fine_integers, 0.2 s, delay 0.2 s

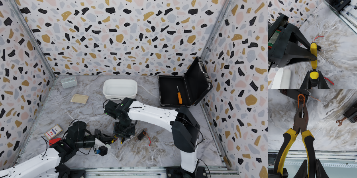R 159 13 117, -16 8 -98, -10 -99 -7, 14. L 147 68 128, 19 -91 -37, -70 13 -70, 14. Camera -145 -12 855, 66 -4 -75, -3 -100 3
15897,1311,11735,-30543,1379,2517,1375,14709,6833,12842,10669,-21364,15737,1393

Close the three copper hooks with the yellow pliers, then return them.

15778,485,12458,-29869,42,2033,0,14910,7938,13681,9129,-20502,16086,0
